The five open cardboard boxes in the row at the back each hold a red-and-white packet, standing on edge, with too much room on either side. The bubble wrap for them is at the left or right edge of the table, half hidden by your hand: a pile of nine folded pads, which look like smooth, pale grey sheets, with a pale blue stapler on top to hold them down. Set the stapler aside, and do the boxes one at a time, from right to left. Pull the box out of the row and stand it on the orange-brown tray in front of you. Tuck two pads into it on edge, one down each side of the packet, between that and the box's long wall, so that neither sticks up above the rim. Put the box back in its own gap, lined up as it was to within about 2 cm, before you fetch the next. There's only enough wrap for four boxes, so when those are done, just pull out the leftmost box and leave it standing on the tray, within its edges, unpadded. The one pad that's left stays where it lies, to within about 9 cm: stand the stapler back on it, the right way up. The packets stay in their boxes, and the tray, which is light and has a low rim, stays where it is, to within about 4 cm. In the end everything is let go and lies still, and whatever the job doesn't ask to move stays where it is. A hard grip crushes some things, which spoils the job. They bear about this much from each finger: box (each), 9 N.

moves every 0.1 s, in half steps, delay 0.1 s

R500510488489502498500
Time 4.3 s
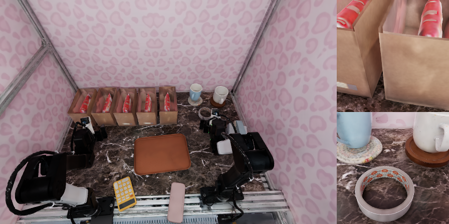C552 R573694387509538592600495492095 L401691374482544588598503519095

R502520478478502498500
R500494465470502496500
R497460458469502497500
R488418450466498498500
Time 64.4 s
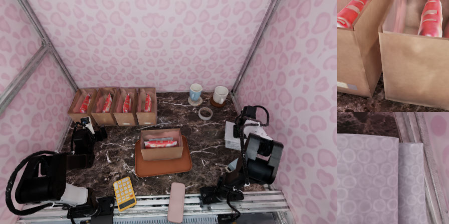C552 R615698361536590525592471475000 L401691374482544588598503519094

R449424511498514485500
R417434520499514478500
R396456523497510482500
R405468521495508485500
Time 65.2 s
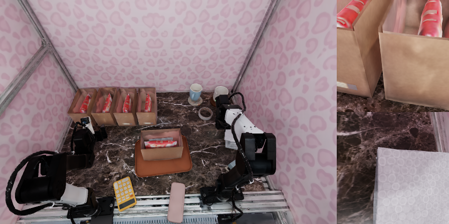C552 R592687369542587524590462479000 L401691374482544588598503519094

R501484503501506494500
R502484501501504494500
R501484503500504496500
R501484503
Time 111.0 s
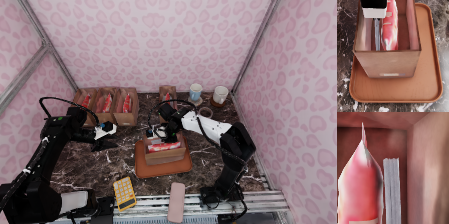C552 R495691355466594503481491598006 L449662333571569510511504401040

R500504512
R499504509
R500504504
R497504501
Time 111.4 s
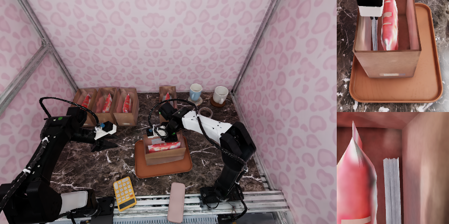C552 R495691356465594503482490598006 L449662333571569510511504401040

hold
hold
hold
R500500500500500500514
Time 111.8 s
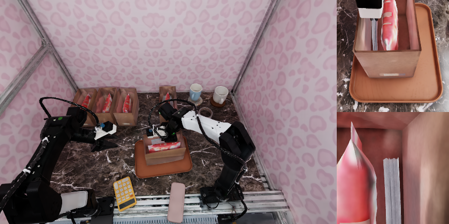C552 R495691356465594503482490598006 L449662333571569510511504401040

R500498500500500500508
hold
hold
hold
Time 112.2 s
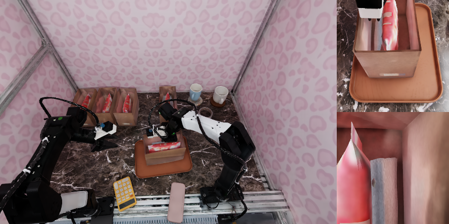C552 R495691356465594503482490598014 L449662333571569510511504401040

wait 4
R506490494495500497500
R510482487491500492500
R511444493492504490500
R512414496494506491500
R542402512502528492486
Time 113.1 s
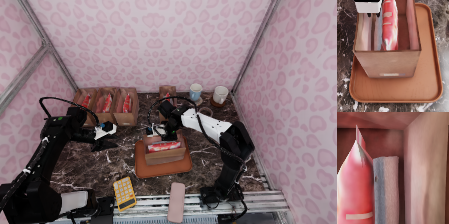C552 R495686357466594501482492598014 L449662333571569510511504401040

R575408523508550491486
R631436531513576487500
R662446539520594487500
R682464537521602485500
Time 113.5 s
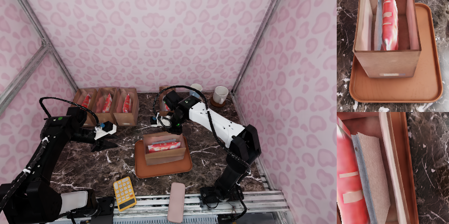C552 R507674361470595512505489599000 L449662333571569510511504401040

R684478533517604484500
R681490539518606485500
R678496539520606487500
R675506540523608486500
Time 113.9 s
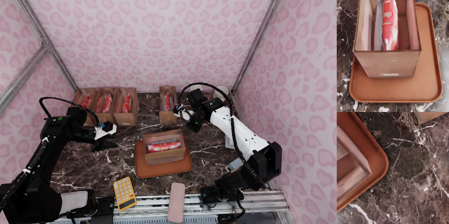C552 R542671366491595531557479579000 L449662333571569510511504401040

R669510546529608487500
R665524548532610487500
R663534549532610487500
R656542544532608487500
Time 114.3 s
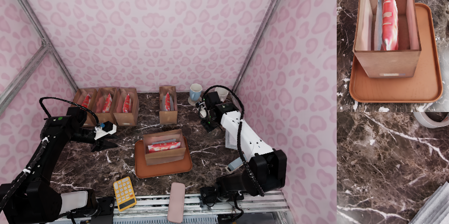C552 R566676368513593536585471544000 L449662333571569510511504401040

R652550542528606485500
R633554532521592485500
R616548525518580485500
R582530515515556488500
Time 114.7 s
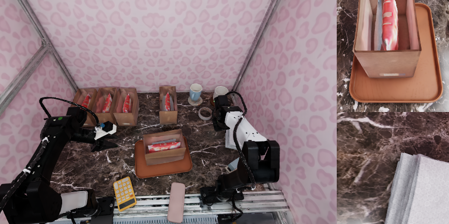C552 R590688369537589526593464493000 L449662333571569510511504401040

R558520510509538489500
R534506507508522491500
R521498504505514491500
R517492503506510490500
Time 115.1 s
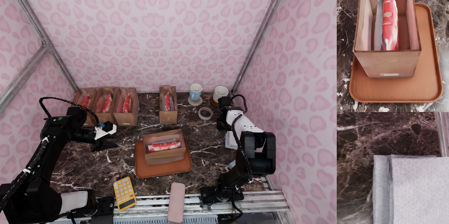C552 R595691369541588522591463481000 L449662333571569510511504401040

R515492502505508491500
R515492502505508491500
R515492502505506491500
R512492503504506493500
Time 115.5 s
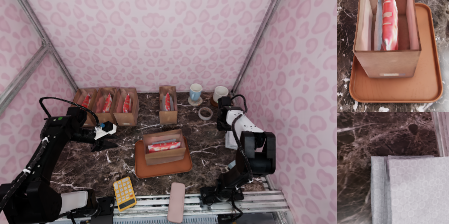C552 R596690369543588522590462478000 L449662333571569510511504401040

R509496501503504495500
R506498499
hold
hold
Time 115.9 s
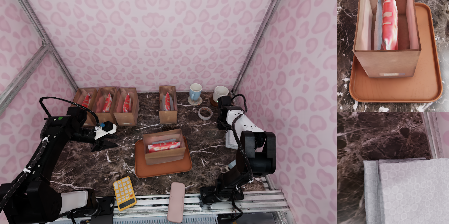C552 R597690369545586523588460476000 L449662333571569510511504401040

hold
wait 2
R507500500501496503500
R512500500504492505500
R538502488504488509500
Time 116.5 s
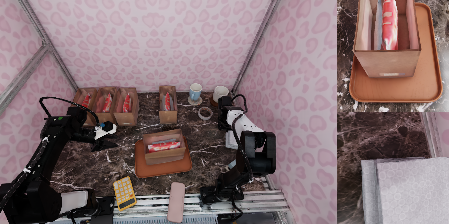C552 R598690369546586522588460475000 L449662333571569510511504401040

R555500480506484513500
R587496466510486514500
R602498460512486515500
R604506461513490510500
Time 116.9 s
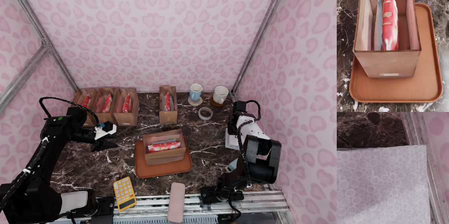C552 R612692361542588522589465472000 L449662333571569510511504401040

R596512470512492507500
R556526490510492504500
R523538505506492501500
R495546511502490504500
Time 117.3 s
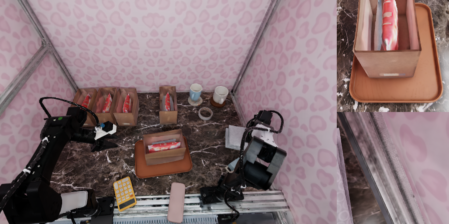C552 R628695351541589522588468465000 L449662333571569510511504401040

R487544506499490506500
R489522510500490504500
R492508514502492504500
R493504515503492502500
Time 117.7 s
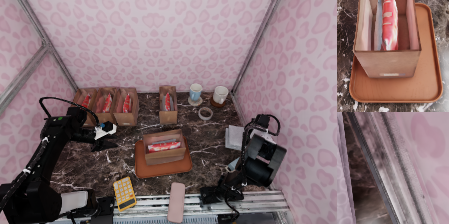C552 R627702350539590521589469467000 L449662333571569510511504401040

R493504515503492502500
R492504514502492504500
R491504511502492504500
R492504509501494503500
